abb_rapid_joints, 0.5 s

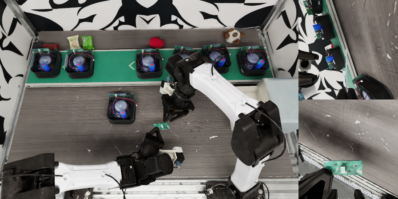R joints 31 109 92 -82 -29 13, 238 -72 141, -38 35 -86, 16 -89 -43, 17. L joints -79 95 45 4 -53 61, 202 -29 113, 86 -25 -44, -36 31 -88, 1. Camera -17 -20 881, 41 2 -91, -1 -100 -2
T_ROB_R: MoveAbsJ [30.5,109.2,91.5,-82.0,-29.2,13.0], vmax, fine, tool0;
T_ROB_R: g_MoveTo 17.0;
T_ROB_L: MoveAbsJ [-78.9,94.6,44.6,3.7,-53.1,61.1], vmax, fine, tool0;
T_ROB_L: g_MoveTo 0.9;

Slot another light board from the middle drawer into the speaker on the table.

T_ROB_R: MoveAbsJ [29.8,110.1,93.4,-84.7,-29.2,11.8], vmax, fine, tool0;
T_ROB_R: g_MoveTo 17.2;
T_ROB_L: MoveAbsJ [-77.8,88.1,48.8,-23.7,-53.6,23.4], vmax, fine, tool0;
T_ROB_L: g_MoveTo 0.0;
